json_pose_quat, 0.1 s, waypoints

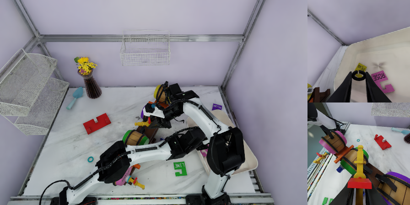R 293 -44 215, -14 79 -59, 99 16 -1, 19. L 282 -328 147, 55 -74 -38, -81 -36 -47, 29. Camera -126 -55 884, 64 -1 -77, -2 -100 0
{"right": {"position": [0.293, -0.044, 0.215], "rotation": [0.347, -0.580, -0.679, -0.287], "gripper": 0.019}, "left": {"position": [0.282, -0.328, 0.147], "rotation": [0.110, 0.618, -0.556, 0.545], "gripper": 0.029}}

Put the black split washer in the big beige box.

{"right": {"position": [0.294, -0.044, 0.215], "rotation": [0.346, -0.583, -0.678, -0.285], "gripper": 0.000}, "left": {"position": [0.282, -0.329, 0.134], "rotation": [0.109, 0.622, -0.556, 0.541], "gripper": 0.000}}
